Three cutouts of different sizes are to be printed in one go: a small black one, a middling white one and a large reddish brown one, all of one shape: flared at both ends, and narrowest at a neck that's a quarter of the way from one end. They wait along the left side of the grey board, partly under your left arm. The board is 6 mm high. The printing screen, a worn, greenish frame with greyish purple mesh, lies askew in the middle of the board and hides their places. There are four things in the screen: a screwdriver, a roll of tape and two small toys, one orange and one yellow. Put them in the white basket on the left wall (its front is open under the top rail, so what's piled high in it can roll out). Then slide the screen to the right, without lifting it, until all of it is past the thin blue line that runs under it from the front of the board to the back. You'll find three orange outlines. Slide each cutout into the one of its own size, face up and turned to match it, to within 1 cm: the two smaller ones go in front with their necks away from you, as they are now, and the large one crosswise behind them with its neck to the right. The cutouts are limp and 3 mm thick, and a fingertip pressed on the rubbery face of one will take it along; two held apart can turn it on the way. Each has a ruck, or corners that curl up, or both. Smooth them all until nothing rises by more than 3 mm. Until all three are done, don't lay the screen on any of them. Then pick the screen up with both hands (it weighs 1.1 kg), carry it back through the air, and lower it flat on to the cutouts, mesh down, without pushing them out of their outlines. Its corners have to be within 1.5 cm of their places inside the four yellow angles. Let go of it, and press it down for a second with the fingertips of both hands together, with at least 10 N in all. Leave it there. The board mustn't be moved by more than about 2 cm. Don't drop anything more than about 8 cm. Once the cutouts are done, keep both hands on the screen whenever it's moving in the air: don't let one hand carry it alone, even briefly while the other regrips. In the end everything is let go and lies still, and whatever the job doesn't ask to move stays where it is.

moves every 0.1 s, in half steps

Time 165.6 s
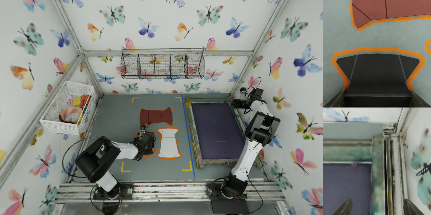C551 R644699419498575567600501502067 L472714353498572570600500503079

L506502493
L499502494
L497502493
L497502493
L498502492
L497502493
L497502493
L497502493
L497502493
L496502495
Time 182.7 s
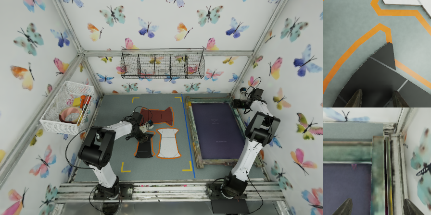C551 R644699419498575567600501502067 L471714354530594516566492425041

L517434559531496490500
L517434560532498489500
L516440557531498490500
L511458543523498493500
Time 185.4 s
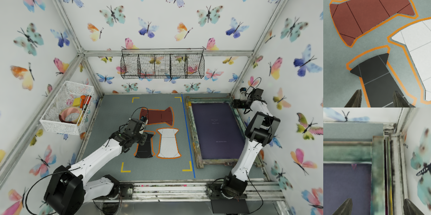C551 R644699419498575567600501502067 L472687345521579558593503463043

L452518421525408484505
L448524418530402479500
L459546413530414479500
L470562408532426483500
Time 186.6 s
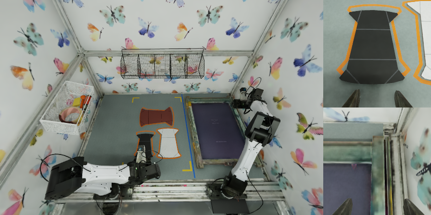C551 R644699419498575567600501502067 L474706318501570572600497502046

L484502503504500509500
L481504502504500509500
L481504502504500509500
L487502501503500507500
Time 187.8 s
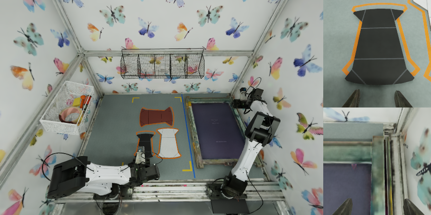C551 R644699419498575567600501502067 L471709317496569573600504501046

L502546495
L511532499502498490500
L516524501503498488500
L517518503502498486500
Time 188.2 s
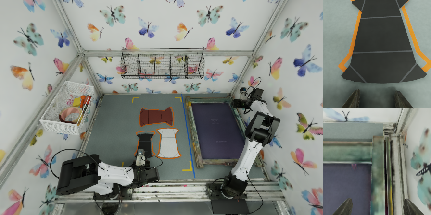C551 R644699419498575567600501502067 L470714317496568574600505501046

L512518501499498489500
L507518497496498491500
L506518493493498494500
L502518490492500497500
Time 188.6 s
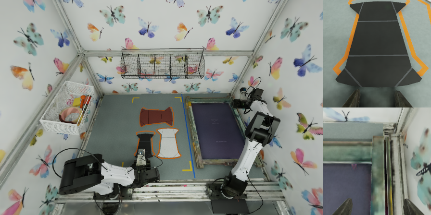C551 R644699419498575567600501502067 L472715318497565576600502502046

L500516491492500497500
L499518494490500498500
L498520496490500498500
L500520500490500498500
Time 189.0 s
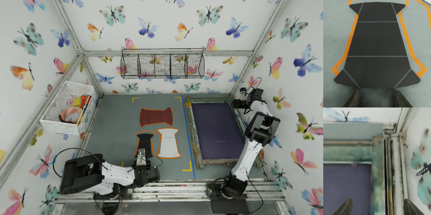C551 R644699419498575567600501502067 L472715319498565576600500503046

L498518505491500500500
L497518512489502501500
L498518519489502501500
L500518518490504502500
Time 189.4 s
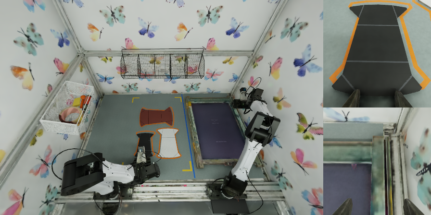C551 R644699419498575567600501502067 L472715322497565576600500505046

L504518514490506502500
L505514506490506502500
L504512503489506501500
L503508496489506501500
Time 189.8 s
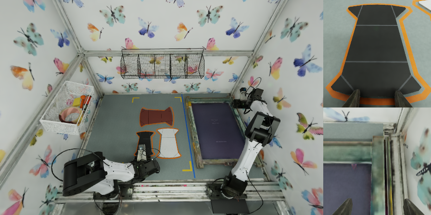C551 R644699419498575567600501502067 L472715325497565576600500504046

L502504495489506501500
L503504492491504500500
L504504494492504502500
L504504494494504501500
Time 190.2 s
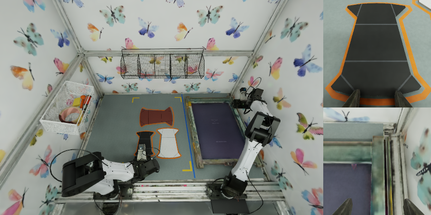C551 R644699419498575567600501502067 L472715325498566575600500503046

L505504496494504501500
L505504496494502501500
L505504496494504501500
L505504496493502499500
L505504496495502498500
L503504496
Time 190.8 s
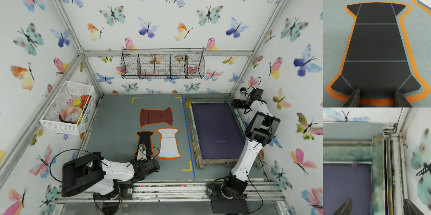C551 R644699419498575567600501502067 L472715325497567574600500503046

L503502496
L503502496
L503502496
hold
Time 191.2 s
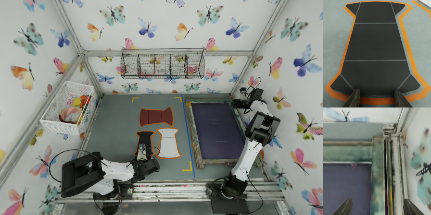C551 R644699419498575567600501502067 L472715325498567574600500503046

hold
L501500493
L501498488
L499490483
L498484481
L494462487
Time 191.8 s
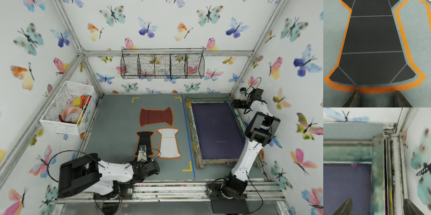C551 R644699419498575567600501502067 L473715321500571571600501499046

L494442496504494500500
L496426511508492498500
L497422517511492499500
L493438532510502502500
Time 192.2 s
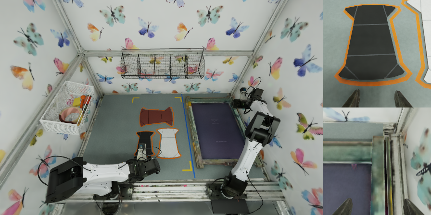C551 R644699419498575567600501502067 L474706321501572570600499499046

L492454544511512504500
L497460570512530501496
L512460587513546500500
L521462605515562499491
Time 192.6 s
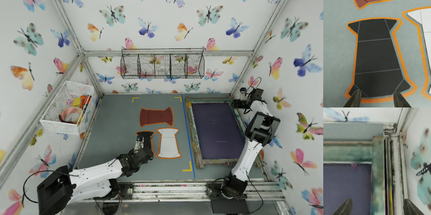C551 R644699419498575567600501502067 L470702330507573568599499490042

L532460615519576498493
L522466631521578497488
L510472643521576497491
L503470656522570494488
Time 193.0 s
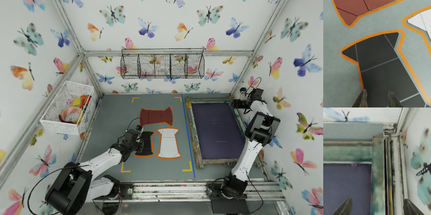C551 R644699419498575567600501502067 L465705347525577558593497464028

L498464665524566491492
L493470663524562491488
L484482658521560492491
L479494652519554493490
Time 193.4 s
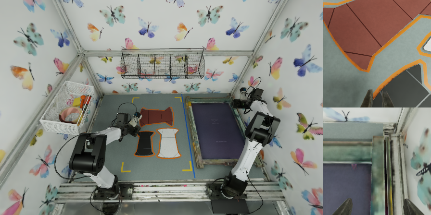C551 R644699419498575567600501502067 L461705372544574551581493442013

L472502643515550495494
L472506624514540498495
L474504609513532500500
L480498585514520502495
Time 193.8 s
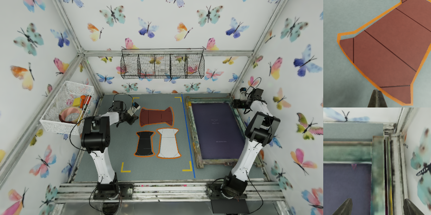C551 R644699419498575567600501502067 L456706393555570545568494427001

L482492570515510504500
L486494542511504504500
L489498527508500503500
L489502519506498504500
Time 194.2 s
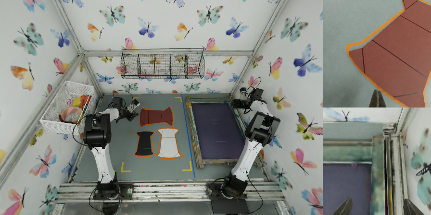C551 R644699419498575567600501502067 L456705398557569545565496424000

L489504519506498504500
L489504519506498504500
L489504519506496504500
L489502519505496502500
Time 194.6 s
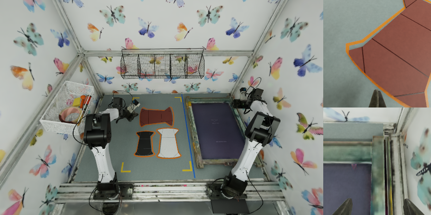C551 R644699419498575567600501502067 L455706398557569545565496424000

L491498518505496502500
L493496514505498502500
L496496511
L498498505
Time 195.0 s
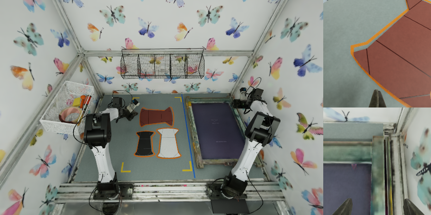C551 R644699419498575567600501502067 L455706400556568547565498424000

hold
hold
hold
hold
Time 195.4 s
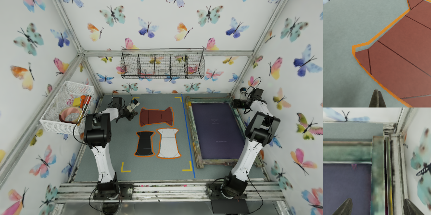C551 R644699419498575567600501502067 L454705401556568547566499425000

L498520496
L496538495
L495548494
L498554490
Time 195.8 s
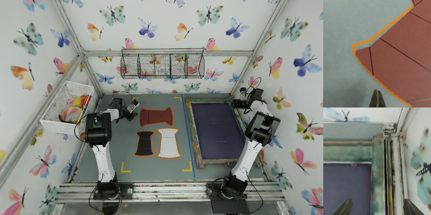C551 R644699419498575567600501502067 L454709401555568548566499425000

L499548487
L499542489
L500532491
L502526490
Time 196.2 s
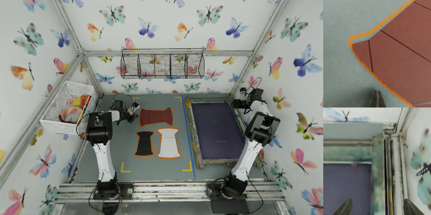C551 R644699419498575567600501502067 L454714401555568548566499425000

L501522488
L500518487
L502518486
L503518488
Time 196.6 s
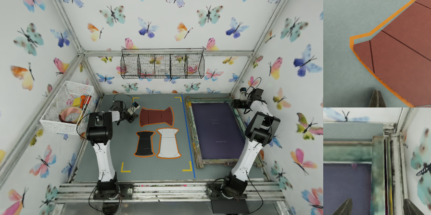C551 R644699419498575567600501502067 L454715402555568549566500425000

L506518490
L510518493
L515518499
L520516504
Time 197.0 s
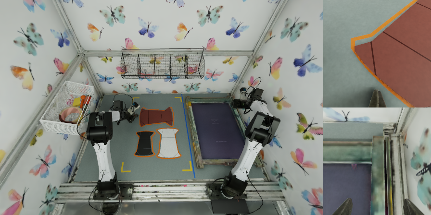C551 R644699419498575567600501502067 L454715403555567549566501425000

L520516506
L523518502494500501500
L522514499491500500500
L518512496491498500500
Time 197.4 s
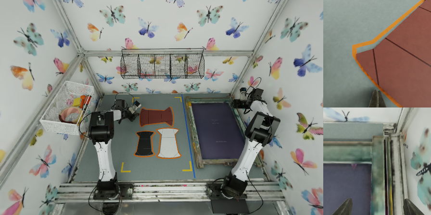C551 R644699419498575567600501502067 L456715406555567550566502425000

L514510491491498500500
L510506489491500500500
L509506487493500499500
L509508487493500499500
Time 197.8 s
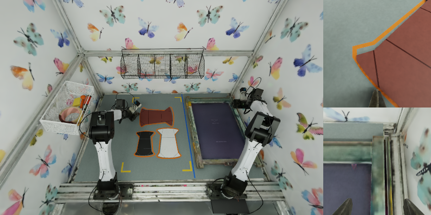C551 R644699419498575567600501502067 L456715406555567550566501425000

L509508487493500499500
L509508487493500499500
L509508487493500499500
L509506487493500499500
L507506488494500501500
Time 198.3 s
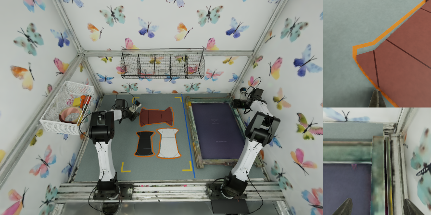C551 R644699419498575567600501502067 L456715406555567550567501425000

L507506488
L507506488
L506506489
L502506490
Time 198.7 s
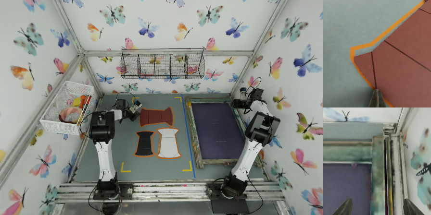C551 R644699419498575567600501502067 L457715406555568549566501425000

L499506489
L499506489
L499506489
L500506491
L501504493
L499506494
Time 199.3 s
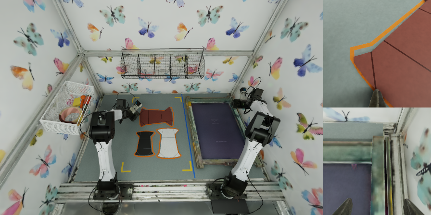C551 R644699419498575567600501502067 L457715406555568549566501425000

L499504494
L499504494
L499504494
L498504496
L499504498
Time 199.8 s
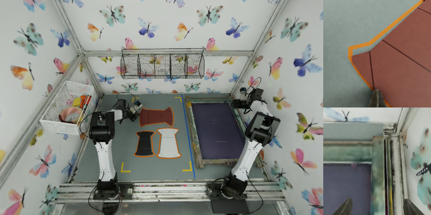C551 R644699419498575567600501502067 L457715405555568549566500425000

L497504499
L497504499
L499504498
L499504498
L499504498
L499504498
L499504498
L499504498
L501504502
L502504504
L505502506
L509502509
L510502511
L510502513
L509502514
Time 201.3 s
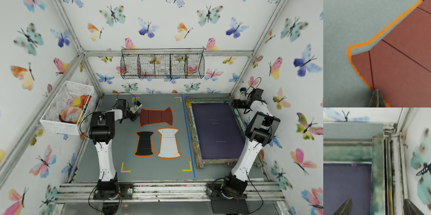C551 R644699419498575567600501502067 L457715405555569548566499425000

L509502514
L509502514
L509502515
L509502514
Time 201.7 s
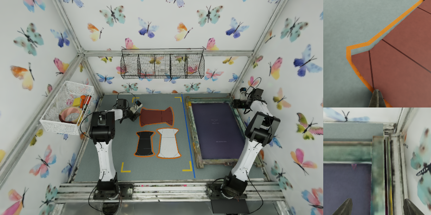C551 R644699419498575567600501502067 L458715405555569547566498425000

L505504511
L502504508
L498504505
L498504505
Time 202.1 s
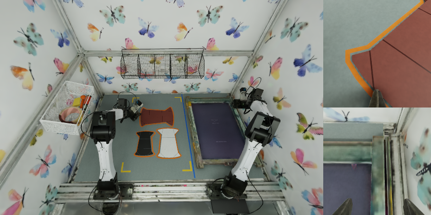C551 R644699419498575567600501502067 L459715406555569547566498425000

L497504504
L497504504
L496504502
L496504502
